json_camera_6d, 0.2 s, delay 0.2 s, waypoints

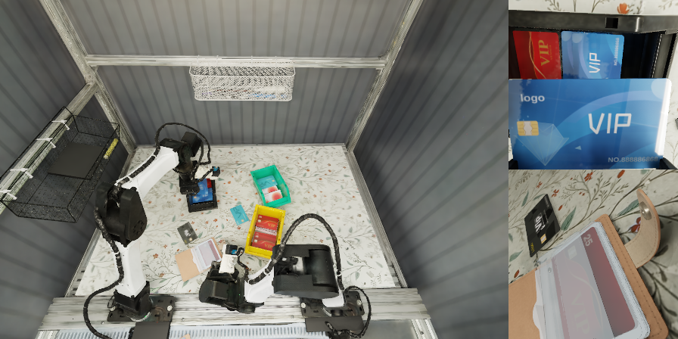R -144 340 817, -47 -21 86, 81 28 51, 0. L -245 59 907, -3 50 87, 18 86 -49, 85. Camera 871, 0 -64 -77
{"right": {"position": [-0.144, 0.340, 0.817], "rotation": [0.345, -0.938, -0.038, 0.811, 0.278, 0.514], "gripper": 0.000}, "left": {"position": [-0.245, 0.059, 0.907], "rotation": [0.983, -0.143, 0.118, 0.183, 0.855, -0.485], "gripper": 0.085}}

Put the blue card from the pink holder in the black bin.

{"right": {"position": [-0.158, 0.332, 0.804], "rotation": [0.398, -0.917, -0.004, 0.757, 0.326, 0.566], "gripper": 0.000}, "left": {"position": [-0.243, 0.050, 0.924], "rotation": [0.985, -0.128, 0.119, 0.171, 0.845, -0.506], "gripper": 0.082}}
